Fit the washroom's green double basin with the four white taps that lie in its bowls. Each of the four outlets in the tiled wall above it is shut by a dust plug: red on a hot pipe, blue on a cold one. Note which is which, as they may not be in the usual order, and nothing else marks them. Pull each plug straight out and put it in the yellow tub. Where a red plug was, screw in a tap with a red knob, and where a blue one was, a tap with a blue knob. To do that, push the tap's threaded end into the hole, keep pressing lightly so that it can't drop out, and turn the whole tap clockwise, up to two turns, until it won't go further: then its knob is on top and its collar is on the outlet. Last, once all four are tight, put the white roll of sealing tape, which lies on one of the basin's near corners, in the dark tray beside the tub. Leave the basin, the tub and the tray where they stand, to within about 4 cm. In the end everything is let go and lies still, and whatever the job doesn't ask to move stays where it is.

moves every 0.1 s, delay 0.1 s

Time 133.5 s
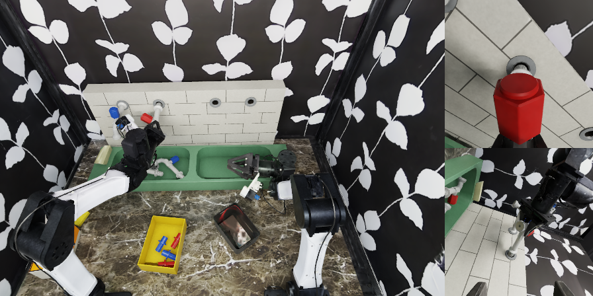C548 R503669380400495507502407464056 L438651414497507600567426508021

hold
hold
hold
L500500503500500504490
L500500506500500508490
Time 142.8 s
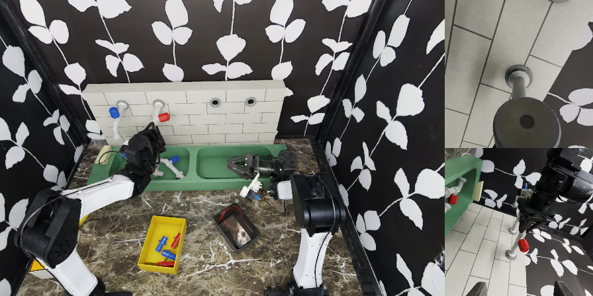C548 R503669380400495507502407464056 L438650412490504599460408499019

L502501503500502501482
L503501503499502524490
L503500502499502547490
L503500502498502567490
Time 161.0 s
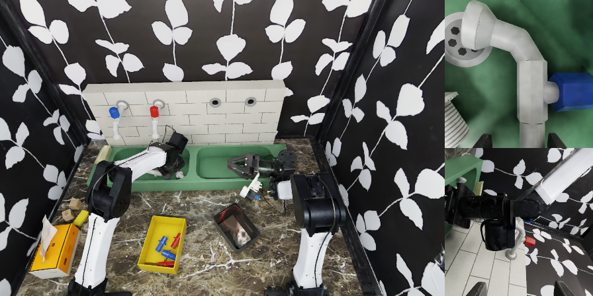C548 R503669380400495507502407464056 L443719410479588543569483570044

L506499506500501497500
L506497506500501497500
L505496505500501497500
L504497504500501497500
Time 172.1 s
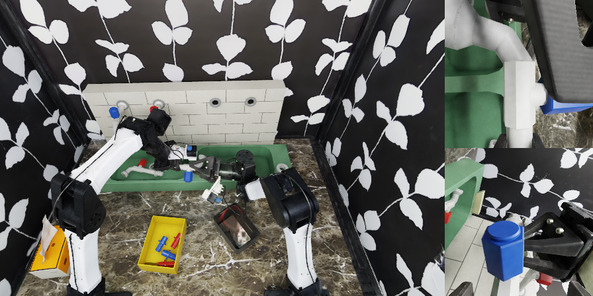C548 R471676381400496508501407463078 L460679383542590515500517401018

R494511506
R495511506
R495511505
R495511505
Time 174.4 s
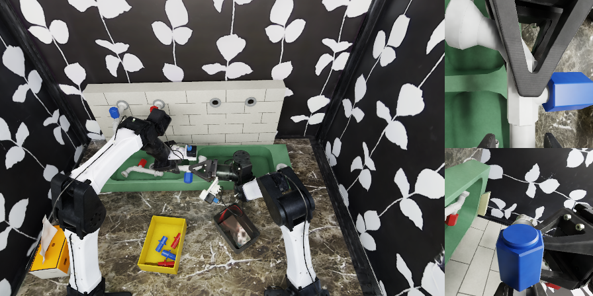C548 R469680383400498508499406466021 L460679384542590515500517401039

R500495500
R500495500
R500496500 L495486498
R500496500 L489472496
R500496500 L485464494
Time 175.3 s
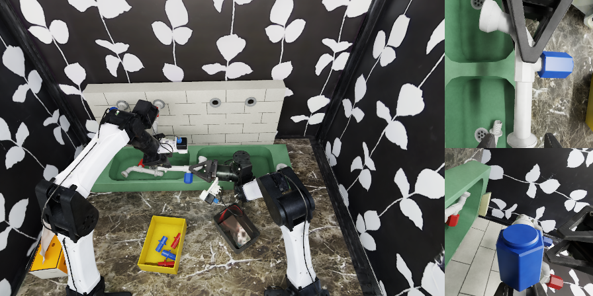C548 R469680383400498508499406466021 L453667380543588519505519402039

R500496500 L475509497503497497505
R500496500 L469524504503496499500
R513490504499502502490 L469527516504497503500
R526484508498504503490 L473523524506500505500
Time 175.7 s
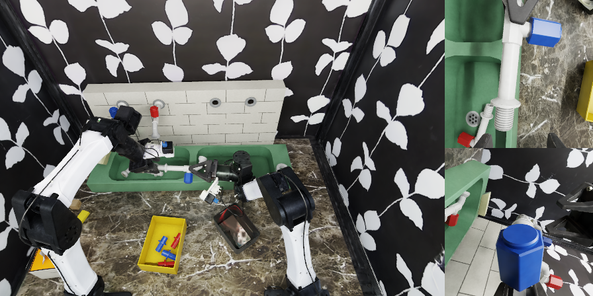C548 R469680383400498508499406465021 L443670377543588522512519402044

R537479510496505504490 L475521529507501508500
R532485508496504503490 L481521523504502507500
R530488505493505505490 L480529524501502510500
R530490502490506506490 L478532526500503512500
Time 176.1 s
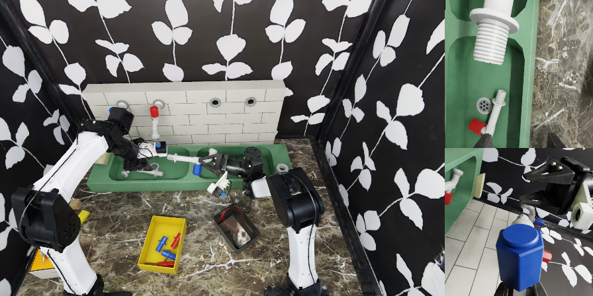C548 R479673387401494516500406465021 L436674384539588527511525404044

R535488503489508507490 L474533531501503514500
R528488504491507506490 L479524526502502511500
R527486506492508507490 L478524526502503513500
R527489506490510508490 L478525527502504514500
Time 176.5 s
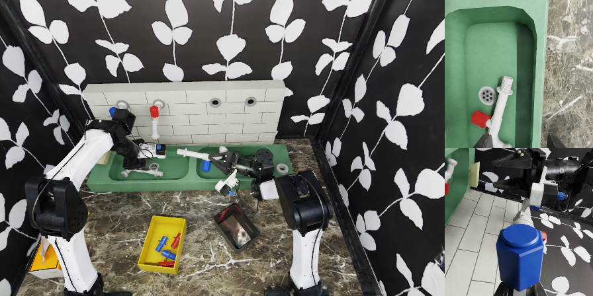C548 R487669387403490523503404471021 L429682390530592526507525403044

R531490507488512509490 L475530533502505517500
R536487510487515511490 L472537533501507520500
R538484512487517512490 L472539532501509522500
R530488510489514510490 L477530525501508519500
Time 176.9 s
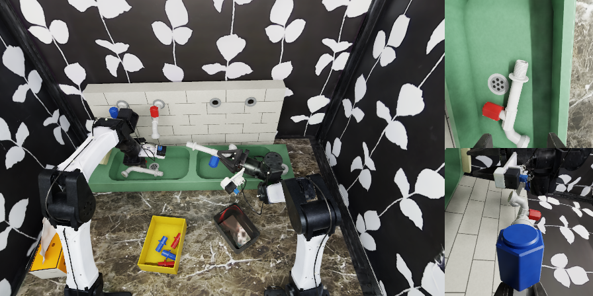C548 R496664388407486534507403478021 L423690399518595526499527404044

R531488511487515511490 L480528520502510519500
R532490512486517513490 L482527518502513521500
R535490513484520514490 L487521514502511516500
R536491514483521515490 L491518509500508511500
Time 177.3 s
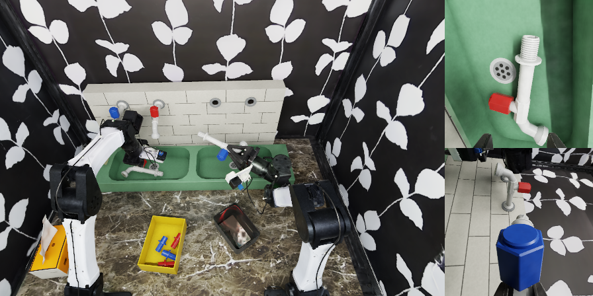C548 R504659390415481548514402485021 L417697405504596527486527405044

R535493516482522516490 L494512505500504507500
R535497518481522516490 L497509503499503505500
R533502519479523516490 L498509501499502504500
R532504520479523516490 L499509501498502503500
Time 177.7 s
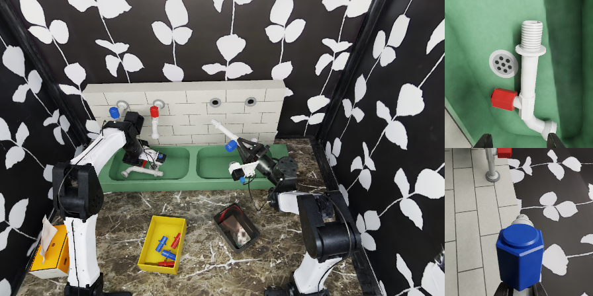C548 R512652392429476566524403491021 L415698407499596528481527406044

R530506519479523516490 L500509500
R527509519479523516490 L501507500
R523511519479522516490 L501503500
R522511519480522516490
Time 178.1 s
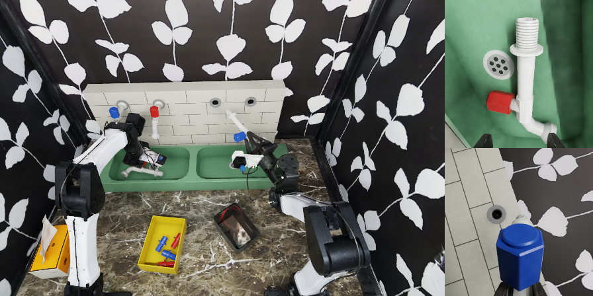C548 R519649396448479582536407499021 L415701407498597526479525405044

R522509520481523516490
R521504520482523516490
R519501519484523517490
R518501518484524517490
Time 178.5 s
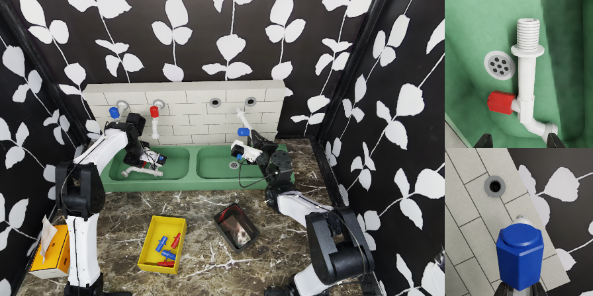C548 R523651400467488594548412505021 L415701407498596526479525406044

R516503518484524516490
R515505518484524516490
R513507519487519513490
R511512520489514509490
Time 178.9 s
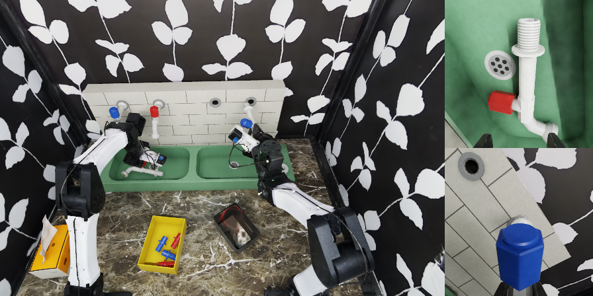C548 R525647405488496599560420504021 L415700407498596526479525406044

R508519520490510506490
R504521518491507504490
R502516516493505503490
R501510515496504503490
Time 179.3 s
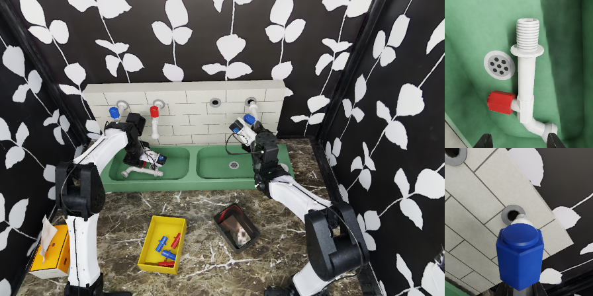C548 R527649409498503600564423504021 L415701407498596526479525406044

R500508516497503504490
R499508515497503504490
R499509512497502503490
R499508509497501502490
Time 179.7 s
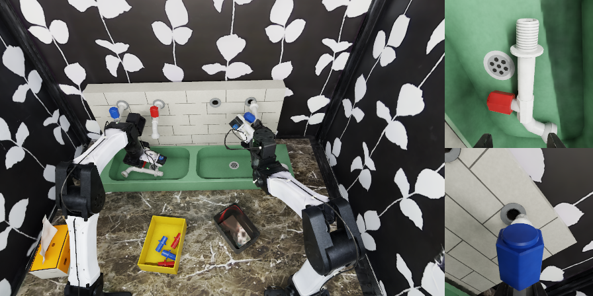C548 R528649411501505600566425503021 L415701407498597526479525406044

R499508507
R498507507
R498506508
R499506506
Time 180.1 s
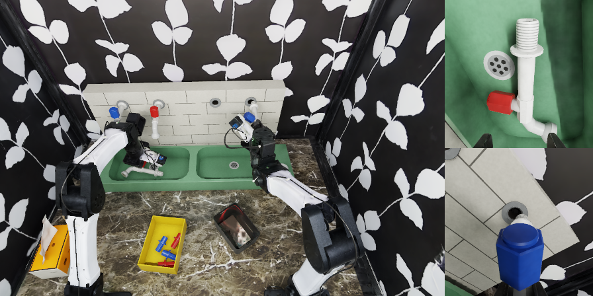C548 R527650412501506600566425504021 L415701407498597526479525406044

R500505504
R500503501
R500500501
hold
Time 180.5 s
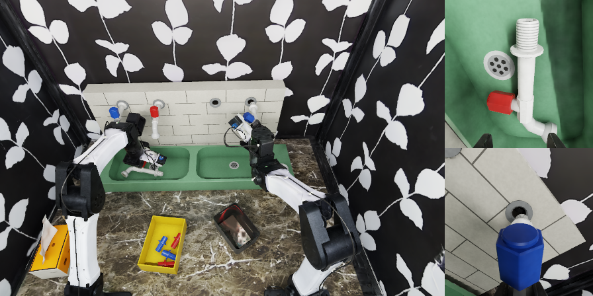C548 R527651413501507600567426505021 L415701407498597526479525406044

hold
hold
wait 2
R501502503501498500490 L503513505502500499500
R500504505501496501490 L506526510503501497500
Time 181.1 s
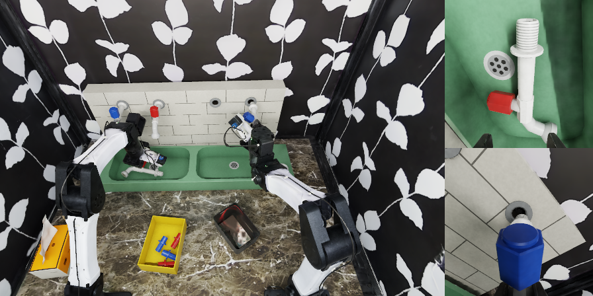C548 R527651413501507600567426505021 L415701407498596526479525406044

R499503506501496501490 L506537510502501497500
R499500505501497501490 L504541507
R498496503502497501490 L503534505
R497493502503497501490 L501526504
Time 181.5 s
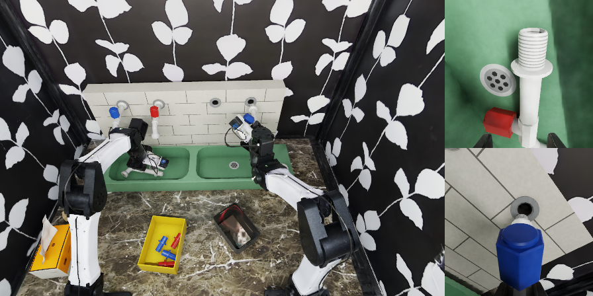C548 R527654415501509600566426507021 L416709409499596527479526406044

R498494502503497501490 L501521503501500499500
R499494502503498501490 L500520502
R499494502503498501490 L500519500
R499494502 L499519497498500500500
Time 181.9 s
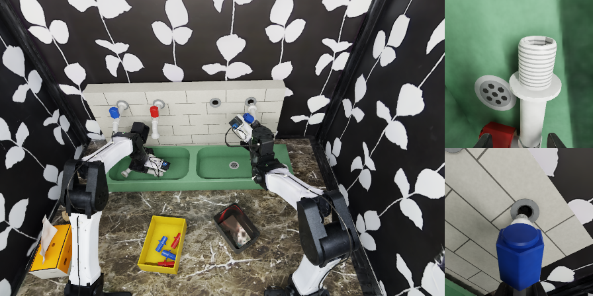C548 R527654415499509600567426507021 L417714410500596528479528406044

R499495501 L499517496
R499497501 L499515496
L499513496
R500500501 L499511496
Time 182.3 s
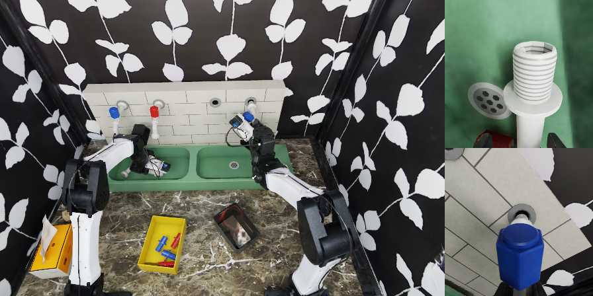C548 R527652415498506600567426506021 L417716410500596528479527406044

R500501501 L499510496
R500501502 L499510495
L499508496
L499504498
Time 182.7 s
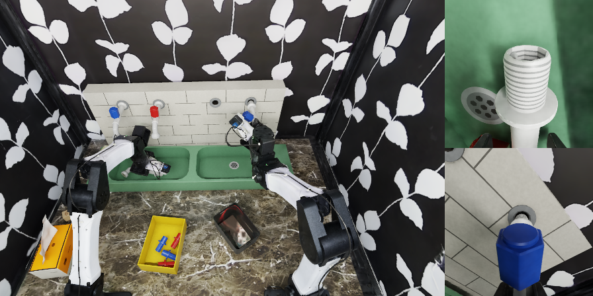C548 R526652416498506600567426506021 L416718409500596527479526406044

hold
R501501501
hold
R501501502
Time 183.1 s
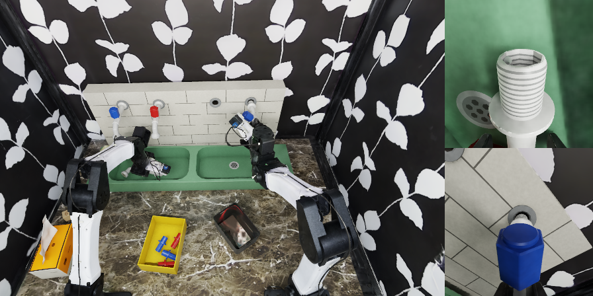C548 R526652416498506600567426506021 L417719409500596527479526406044

hold
hold
R500500501
R500500502
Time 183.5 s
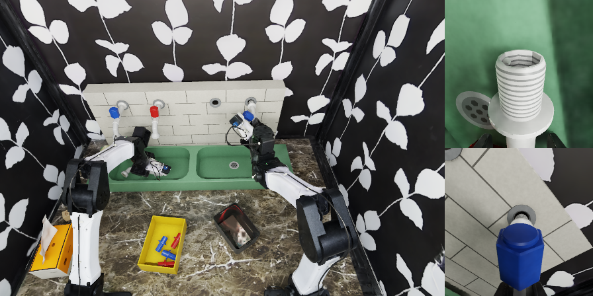C548 R527652416498506600567426506021 L417719409500596527479526406044

R500500502
R499501503
R500502503
R500502502
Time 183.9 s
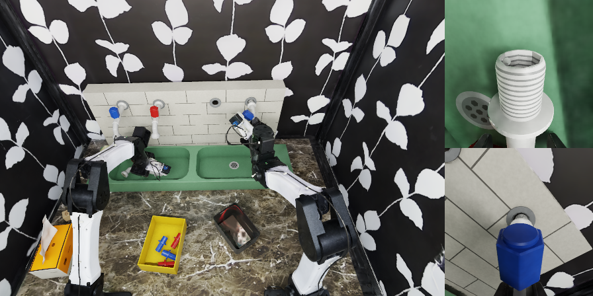C548 R527652417498506600567426506021 L417719409500596527479526406044

hold
hold
hold
R499500503499500504490 L500500500499500500460
R499500506499500508490 L500500500499500500460
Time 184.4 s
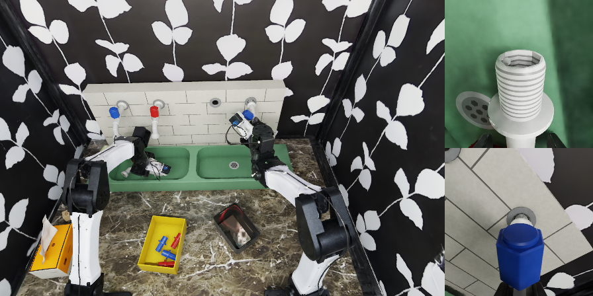C548 R526652418498506600568426506021 L417719409500596527479526406033

R499500508499500508490 L500500500499500500477
R499500508499500507490 L500500501500500500483
R499501507499500506490 L501500501500500500483
R499501506499500506490 L501500501500500500483
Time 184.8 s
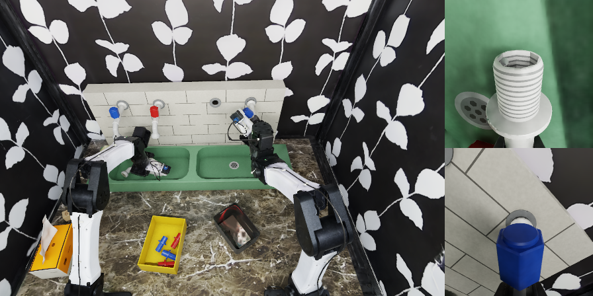C548 R526652420498506600572431506021 L417719409500596527479526406018

R499501505499500506490 L500496501
R499501506499500507490 L500492501
R499501506499500507490 L500478498
R500501506499499508490 L500464496
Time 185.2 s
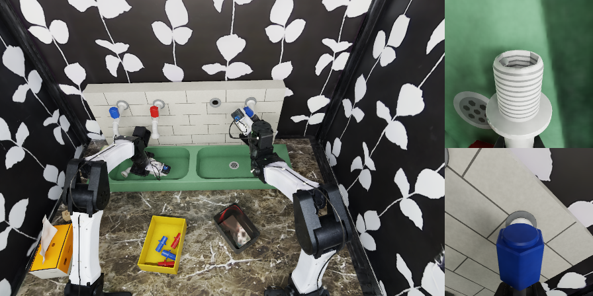C548 R526652421498507600575434506021 L417718408500597525478524405018

R500501507499499508490 L500451495
R499501507499499507490 L500452496503500500490
R499501507500499508490 L504448487504498496490
R500501507500499509490 L508448478504496492490
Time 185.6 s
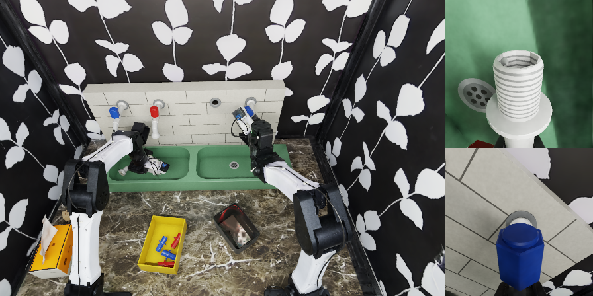C548 R526652421498507600579439506021 L416712406500598522478521405018

R499501507500499510490 L511450471503495489490
R500501507500499511490 L518457466500494486490
R500501507500499512490 L524465464498493484490
R499501507500498512490 L529471462496493483490
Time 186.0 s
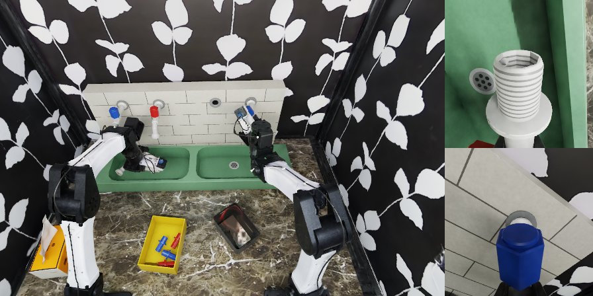C548 R525651421498508600583445505021 L419701399508597522483523404018

R500501507500498510490 L525478470497494486490
R500502507500498512490 L528477472497494486490
R499501507500498515490 L531476473496494485490
R499501507500498517490 L535475468495494484490
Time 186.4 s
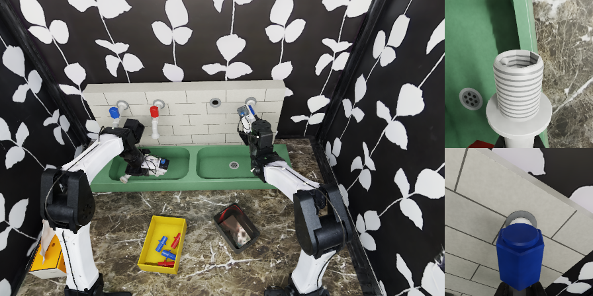C548 R525651421498508600588454505021 L427697390519597517490519402018

R500501507500498514490 L530476474496495487490
R500501507500498515490 L531477473495495487490
R499501507500497516490 L533478473494495486490
R499502507499497518490 L538478470492494484490
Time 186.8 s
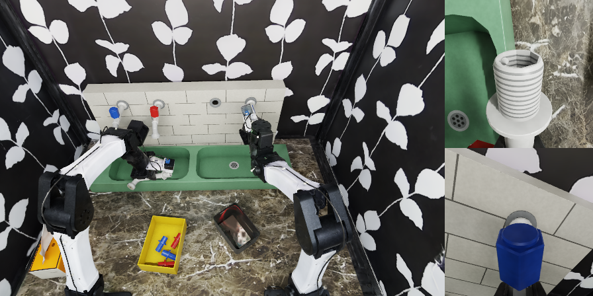C548 R525651421498508600594466504021 L437694383530595511495513401018

R499501506499497515490 L531479475494495487490
R500502506499497516490 L533479475493495487490
R499502506500497517490 L535480474492495486490
R499502506500497518490 L540479471491495485490
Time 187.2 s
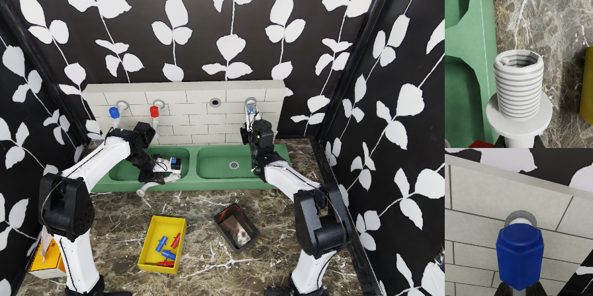C548 R525651421498508600598479504021 L447691376540592504499505400018

R499502506500497515490 L532480476493496488490
R499502506500497515490 L533480476492496487490
R499502506500497517490 L534481476490495487490
R499502506500497519490 L540481473489496486490
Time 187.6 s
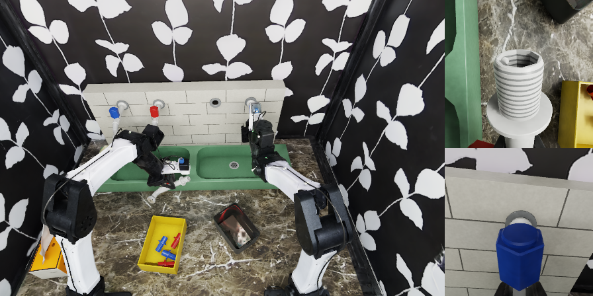C548 R525650421497508600600493503021 L457689370549587497502496400018

R499502506500497523490 L531483478479476490490
R499502506500497526490 L519486486470457496490
R499502506500497528490 L507488493461440502490
R499502506500496529490 L503489496457433505490
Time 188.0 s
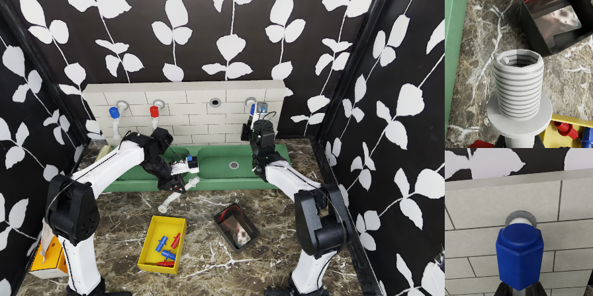C548 R524649421496508600599514502021 L466688364556583491522475406018

R499502506500496530490 L502490496455430506490
R498503506500497531490 L502490497454428507490
R498503506501497531490 L501490497454427507490
R498503506501497532490 L501490497453427507490
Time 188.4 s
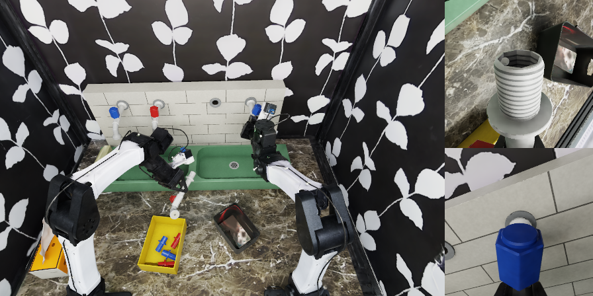C548 R525649421495508600592538501021 L467687363554584492574448456018

R498503506501497531490 L514490490461447503490
R497503506502497530490 L527489483469466497490
R497503505502497525490 L531490481478482493490
R497503504502497525490 L537492478481490491490
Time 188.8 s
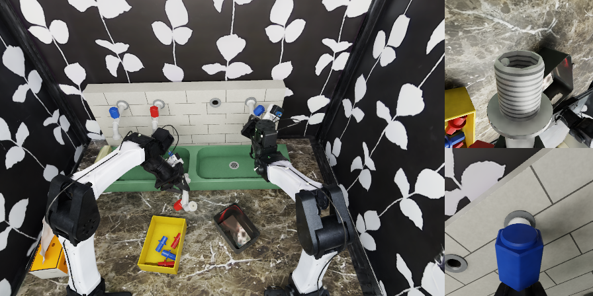C548 R525648421494509599580560500021 L470686360556582489583446517018

R497503503502497523490 L536496480483494490490
R497503502502497522490 L533499483484495491490
R497503502503497517490 L524499488489496493490
R496503501503498514490 L520499489490497494490
